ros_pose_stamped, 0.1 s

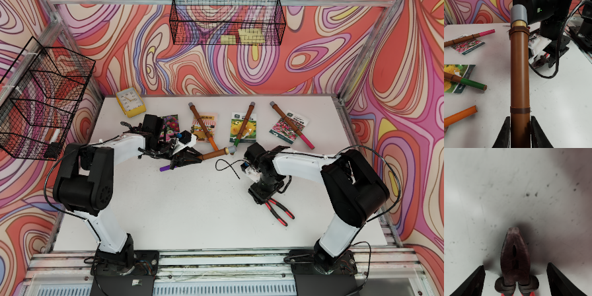R 224 -144 16, -1 -1 -100, 64 -77 0, 66. L 314 88 128, -1 -93 -38, -100 2 -1, 19. Camera -144 14 854, 57 -1 -82, -1 -100 1
right_pose: {position: {x: 0.2235, y: -0.1444, z: 0.0158}, orientation: {x: 0.940, y: 0.342, z: -0.006, w: 0.005}}
right_gripper: {position: 0.0657}
left_pose: {position: {x: 0.3136, y: 0.0881, z: 0.1282}, orientation: {x: 0.579, y: -0.593, z: 0.394, w: 0.396}}
left_gripper: {position: 0.0186}

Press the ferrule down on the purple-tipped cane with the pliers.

right_pose: {position: {x: 0.2263, y: -0.1423, z: 0.0162}, orientation: {x: 0.940, y: 0.342, z: 0.000, w: 0.000}}
left_pose: {position: {x: 0.3136, y: 0.0881, z: 0.1282}, orientation: {x: 0.579, y: -0.594, z: 0.394, w: 0.397}}
left_gripper: {position: 0.0000}
